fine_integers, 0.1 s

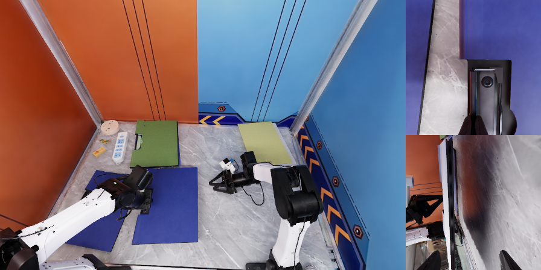R 312 -106 70, -6 93 -35, 1 -35 -94, 55. L 246 187 80, 30 0 -95, 0 -100 0, 6. Camera -56 -40 835, 65 -2 -76, -2 -100 1
31185,-10622,6960,-19285,-479,504,5530,24614,18711,7963,-31030,-55,-4723,580

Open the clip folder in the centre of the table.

31202,-10620,6962,-19285,-459,516,5597,25768,15260,6863,-30837,-818,-6148,46
